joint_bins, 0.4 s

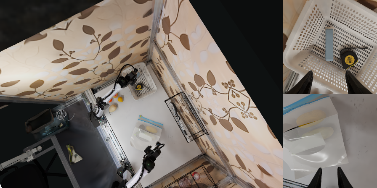R joints 18 94 89 -71 -1 -2, 328 -196 179, 22 9 -97, 35 -94 0, 28. L joints 15 125 127 -71 -4 -11, 483 445 179, 34 18 -93, 43 -90 -2, 59. Camera 421 165 1404, 5 9 -99, 87 -49 0

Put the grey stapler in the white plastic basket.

128 128 128 128 128 128 77 128 128 129 127 128 128 164
